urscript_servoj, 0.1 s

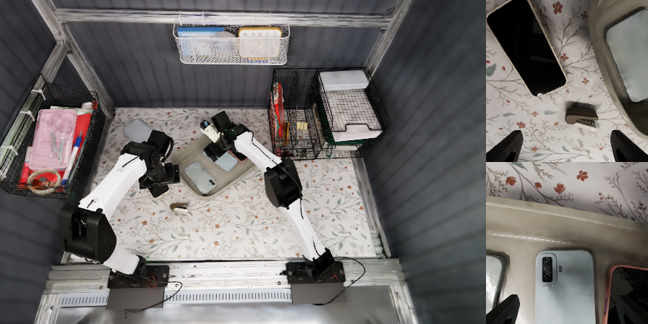R joints 34 144 130 -45 -7 -14, 494 50 60, 34 38 -86, 75 -66 1, 88. L joints -17 91 76 -68 -5 -26, 300 231 133, 13 4 -99, 17 -98 -1, 83. Camera -117 -31 992, 50 -3 -87, -3 -100 2
servoj([0.5869, 2.5165, 2.2607, -0.7822, -0.1155, -0.2390]) # right
rq_move(2) # right
servoj([-0.2924, 1.5940, 1.3254, -1.1787, -0.0901, -0.4513]) # left
rq_move(15) # left

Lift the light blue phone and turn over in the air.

servoj([0.5956, 2.5353, 2.2630, -0.7840, -0.1111, -0.2478]) # right
rq_move(1) # right
rq_move(17) # left
